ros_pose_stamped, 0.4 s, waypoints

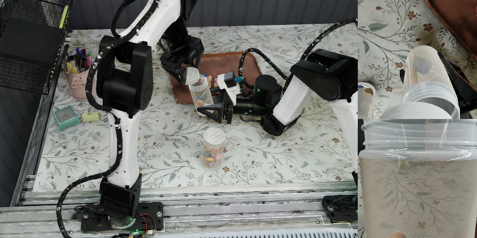R 319 84 73, 18 98 -1, 98 -18 -1, 53. L 322 129 184, -2 -23 -97, 79 -60 13, 55. Camera -399 182 861, 64 -3 -77, -4 -100 0
right_pose: {position: {x: 0.3193, y: 0.0839, z: 0.0734}, orientation: {x: -0.548, y: -0.455, z: -0.538, w: 0.452}}
right_gripper: {position: 0.0532}
left_pose: {position: {x: 0.3218, y: 0.1285, z: 0.1842}, orientation: {x: 0.892, y: 0.436, z: -0.059, w: 0.102}}
left_gripper: {position: 0.0547}

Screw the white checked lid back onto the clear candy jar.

right_pose: {position: {x: 0.3191, y: 0.0837, z: 0.0736}, orientation: {x: -0.547, y: -0.455, z: -0.538, w: 0.452}}
right_gripper: {position: 0.0128}
left_pose: {position: {x: 0.3222, y: 0.1076, z: 0.1691}, orientation: {x: 0.884, y: 0.447, z: -0.083, w: 0.104}}
left_gripper: {position: 0.0134}
